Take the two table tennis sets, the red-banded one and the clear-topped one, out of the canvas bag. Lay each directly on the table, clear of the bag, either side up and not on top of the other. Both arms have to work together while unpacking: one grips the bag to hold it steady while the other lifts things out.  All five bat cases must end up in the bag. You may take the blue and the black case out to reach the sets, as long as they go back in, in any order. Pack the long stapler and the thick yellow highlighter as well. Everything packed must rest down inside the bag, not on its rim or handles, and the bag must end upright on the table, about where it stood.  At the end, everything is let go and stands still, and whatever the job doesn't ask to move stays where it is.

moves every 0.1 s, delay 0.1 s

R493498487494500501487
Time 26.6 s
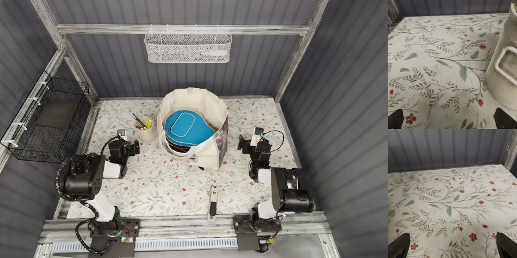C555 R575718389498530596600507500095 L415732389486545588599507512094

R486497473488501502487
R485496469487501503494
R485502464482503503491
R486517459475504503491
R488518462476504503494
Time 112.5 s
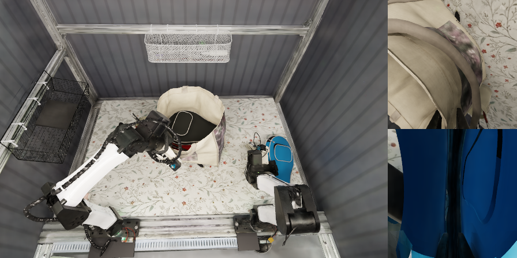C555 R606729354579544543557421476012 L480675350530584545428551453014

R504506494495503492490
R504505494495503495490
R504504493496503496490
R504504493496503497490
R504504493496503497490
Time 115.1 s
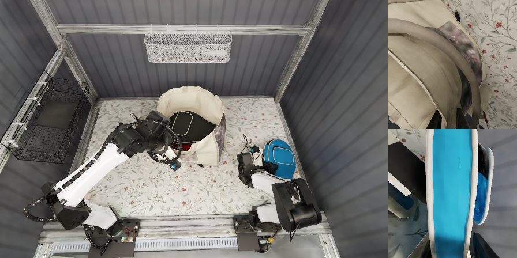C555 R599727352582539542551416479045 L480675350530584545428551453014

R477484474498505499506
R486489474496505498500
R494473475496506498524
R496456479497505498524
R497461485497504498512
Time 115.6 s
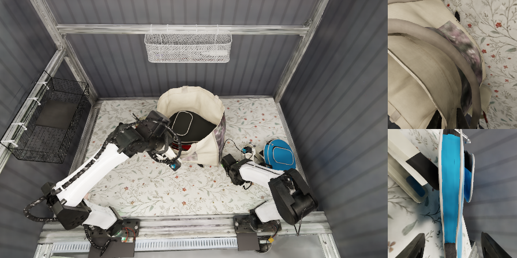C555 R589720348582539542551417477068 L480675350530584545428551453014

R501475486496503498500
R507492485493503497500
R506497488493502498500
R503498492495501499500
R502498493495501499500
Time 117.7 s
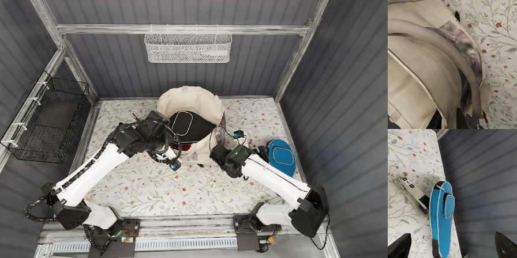C555 R570685351564543564566427483092 L480675350530584545428551453014

R467448516499479499500
R465449519499478499500
R461451524499476499500
R456451528499475500500
R451457533499473500500
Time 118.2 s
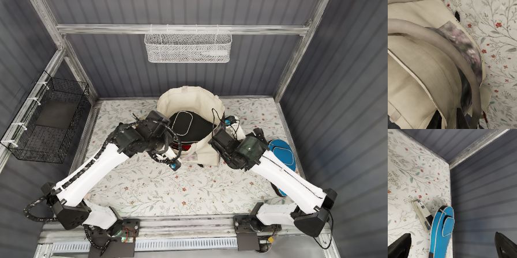C555 R558663357544544578571429500092 L480675350530584545428551453014

R446462538498472500500
R446476540496474499500
R447483541496476500500
R452490537496478500500
R453496536495479502500
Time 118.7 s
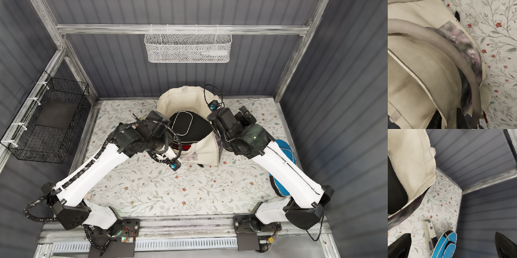C555 R541651367519549585567430525092 L480675350530584545428551453014

R453500535494479503500
R456502533495481503500
R455510532494482503500
R455515531493482503500
R458515530494483504500
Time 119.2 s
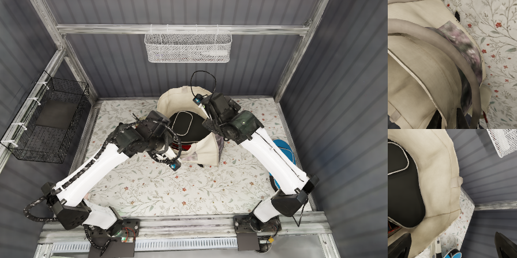C555 R527654377502559580559434547092 L480675350530584545428551453014

R459519527493483504500
R459522525492482504500
R462519522494484504500
R463525520493483503500
R464529517492482503500
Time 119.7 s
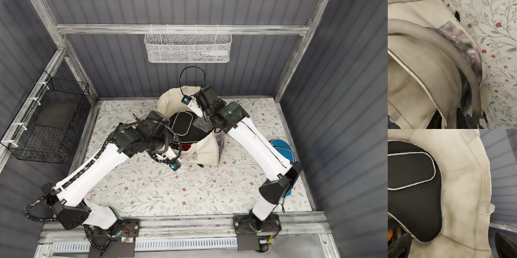C555 R516664383489571570549443566092 L480675350530584545428551453014

R467525517494484503500
R467528515494483503500
R466530512494482503500
R472523511496485503500
R472530507496485502500
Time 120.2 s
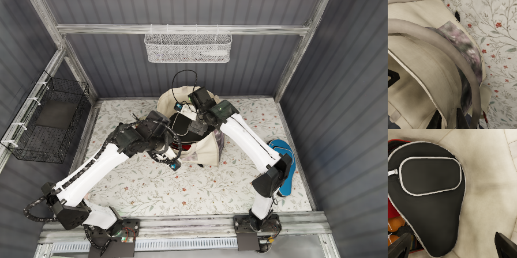C555 R507675384478580557535452581092 L480675350530584545428551453014

R473538504495483500500
R477532504496486501500
R477532503496486501500
R477529503497487501500
R477530502497487501500
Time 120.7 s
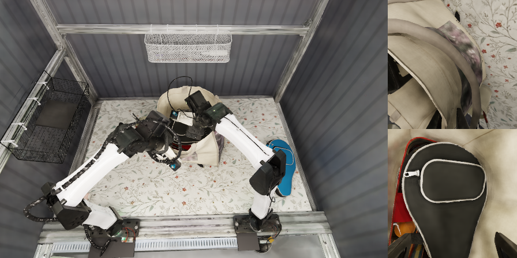C555 R502685382473584546522459588092 L480675350530584545428551453014

R481525504498490501500
R481524504498490501500
R481521503499490502500
R481521502499491502500
R483521502499491502500
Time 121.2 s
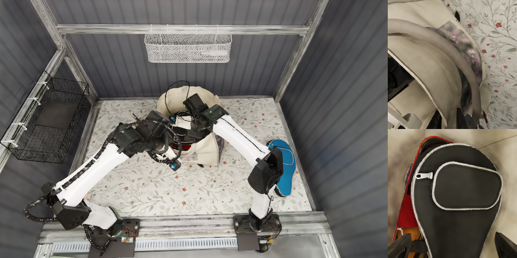C555 R499691380471587540514462592092 L480675350530584545428551453014

R483520503499492502500
R484519504499492502500
R484520504499493501500
R484520503499493501500
R486518503499494501500
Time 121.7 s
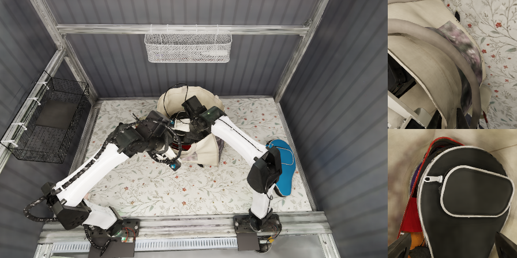C555 R498695379469588537509464593092 L480675350530584545428551453014

R487515503499495502500
R489513505500496502500
R489512505500496502500
R489512505500496502500
R489512505500496502500
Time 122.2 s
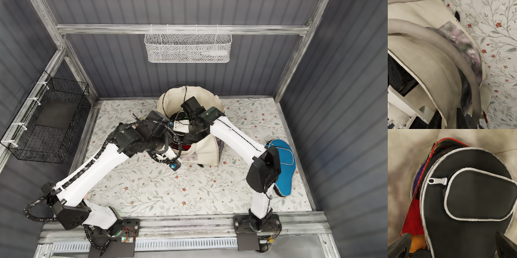C555 R497696379469588535507465593092 L480675350530584545428551453014

R491511504500497502500
R494506503
R496500502
R498497502
R500498501
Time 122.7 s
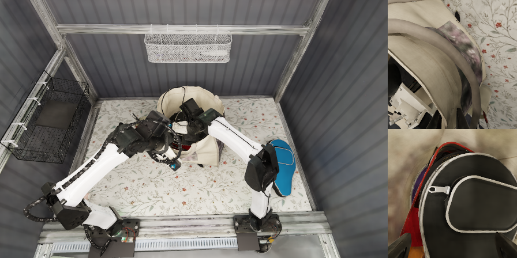C555 R494699380466588534504465594092 L480675350530584545428551453014

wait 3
R500507501499501499500
R500514501498501499500
R499521502497501498500
R499526502497502497500
R500525503499503497500
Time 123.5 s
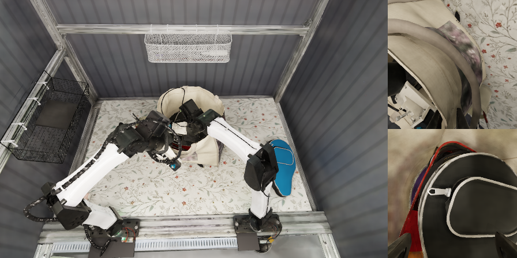C555 R494702380467588533504466594092 L480675350530584545428551453014

R501522503501504496500
R503512506507507494500
R504505510512510493500
R508503513514513491500
R512501517515515491500
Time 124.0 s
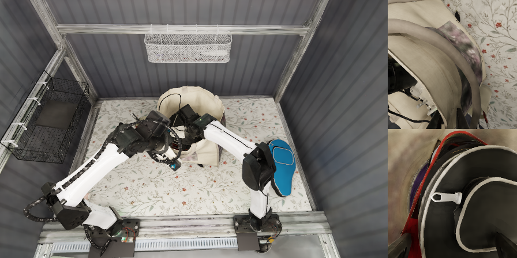C555 R493708379471589536504464593092 L480675350530584545428551453014

R515498521514515491500
R517494522514515491500
R517489522514513494500
R515484519513511496500
R514478518513509498500
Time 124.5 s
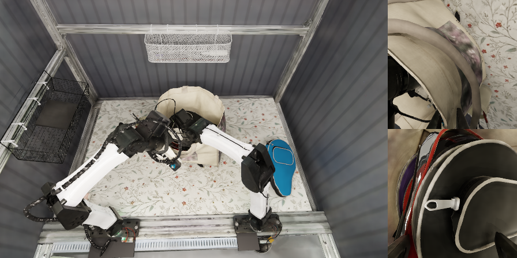C555 R493708381481586547508454588092 L480675350530584545428551453014

R515472518514508499500
R515465518515508501500
R515459518515507503500
R515452519516507504500
R516449521516506504500
